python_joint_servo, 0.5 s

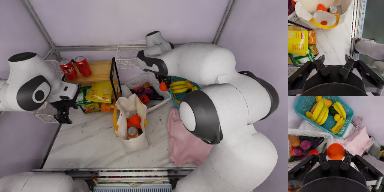R joints 12 12 3 -104 -13 103 30, 555 -208 274, -14 -26 -96, -81 -53 26, 60. L joints -2 -47 -3 -153 -2 106 43, 304 277 339, 0 0 -100, -100 1 0, 76. Camera -33 -81 881, 63 1 -77, -1 -100 -2
right.servo_j([0.212, 0.206, 0.053, -1.812, -0.233, 1.799, 0.526])
right.gripper.move(0.060)
left.servo_j([-0.027, -0.817, -0.048, -2.671, -0.038, 1.852, 0.743])
left.gripper.move(0.076)

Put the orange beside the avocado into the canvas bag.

right.servo_j([0.271, 0.070, 0.105, -1.932, -0.109, 1.789, 0.782])
right.gripper.move(0.021)
